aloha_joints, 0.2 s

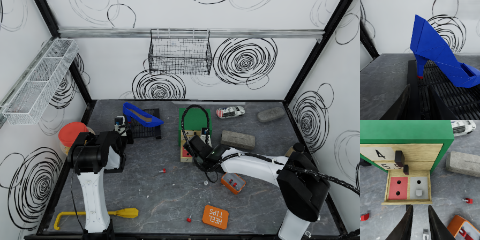R joints 47 103 67 -27 29 43, 337 -49 95, 63 -3 -77, -3 -100 2, 30. L joints 3 128 46 71 4 1, 513 317 60, 98 -3 -18, -3 -100 0, 35. Camera -117 58 861, 64 -1 -76, 0 -100 1
[0.054, 2.238, 0.804, 1.241, 0.077, 0.026, 0.38, 0.828, 1.803, 1.166, -0.468, 0.507, 0.746, 0.32]

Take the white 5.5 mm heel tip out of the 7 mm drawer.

[0.058, 2.213, 0.786, 1.250, 0.091, 0.027, 0.38, 0.825, 1.796, 1.171, -0.468, 0.510, 0.741, 0.32]
